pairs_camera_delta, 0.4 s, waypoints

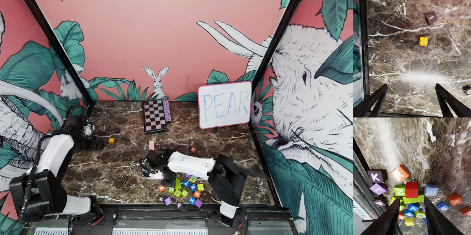R -35 317 817, 1 63 78, 9 -77 63, 48. L -437 158 856, -3 38 93, 99 -8 6, 93. Camera 895, 0 -62 -78

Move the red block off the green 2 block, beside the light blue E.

R: position x=+3 y=+18 z=+24 rotation rx=+0.2 ry=+0.5 rz=+0.0 grip=+1 | L: position x=+0 y=+0 z=+0
